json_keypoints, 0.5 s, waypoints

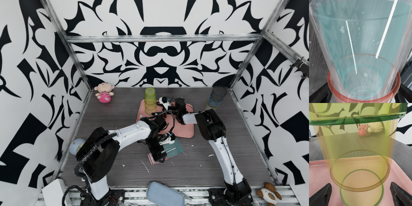R 512 53 33, 21 97 -11, 98 -22 -3, 89. L 196 34 47, -25 -29 -92, -88 -33 34, 90. Camera -52 64 802, 62 -1 -78, -1 -100 0
{"right": {"points": [486.9, -64.0, 45.7, 459.2, 64.3, 34.0, 565.4, 40.8, 31.0]}, "left": {"points": [225.6, 68.4, 158.1, 147.3, 15.5, 66.1, 243.7, 51.9, 28.5]}}

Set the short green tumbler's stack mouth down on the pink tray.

{"right": {"points": [483.7, -91.7, 84.4, 454.0, 36.1, 69.9, 561.7, 13.6, 68.3]}, "left": {"points": [223.6, 64.3, 150.0, 146.0, 9.6, 58.3, 242.9, 45.7, 20.7]}}
